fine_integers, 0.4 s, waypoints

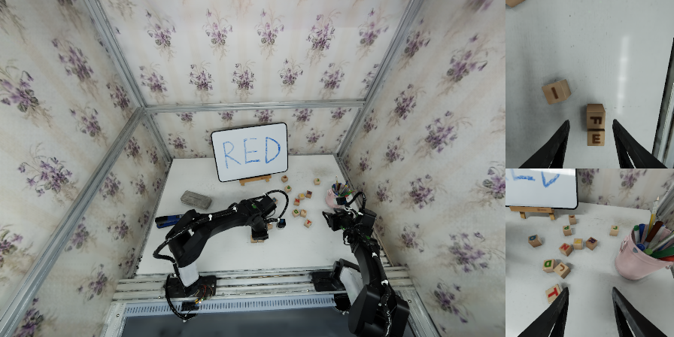R 263 -323 116, 83 24 -51, 27 -96 -1, 53. L 196 -6 64, 1 -27 -96, -100 -1 -1, 52. Camera -141 53 910, 66 -2 -76, -4 -100 0
26349,-32287,11625,-25882,-3468,-14754,5256,19645,-595,6350,20934,-20723,2968,5161

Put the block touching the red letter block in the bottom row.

26350,-32285,11626,-25878,-3470,-14754,5226,23254,-2774,8982,22992,-18757,2696,5226
